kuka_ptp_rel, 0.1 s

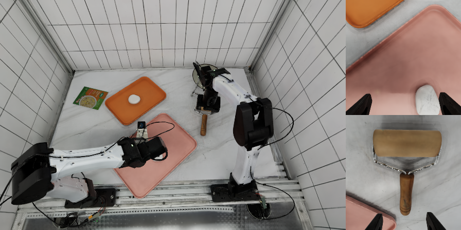R joints 14 113 93 -70 0 25, 361 -213 101, 0 -1 -100, -18 -98 1, 56. L joints -67 84 49 -39 -34 -63, 200 77 91, 59 -1 -81, 0 -100 1, 84. Camera -103 -25 847, 52 -3 -86, -4 -100 1

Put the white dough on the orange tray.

R: GRIP(55.7)
L: PTP_REL {A1 -0.79, A2 0.93, A3 1.11, A4 -1.16, A5 0.60, A6 -1.06}
L: GRIP(78.9)
